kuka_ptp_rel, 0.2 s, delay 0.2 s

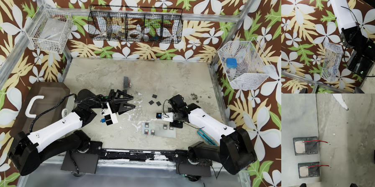R joints 31 70 37 -43 0 -57, 188 -188 58, 18 12 -98, 98 -4 17, 45. L joints -35 50 26 41 53 61, 140 43 343, 1 -99 17, -26 -17 -95, 49. Camera -169 -16 926, 52 3 -85, 9 -100 2

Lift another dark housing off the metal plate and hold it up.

R: PTP_REL {A1 0.01, A2 2.52, A3 0.08, A4 0.12, A5 0.07, A6 0.24}
R: GRIP(43.9)
L: GRIP(49.4)
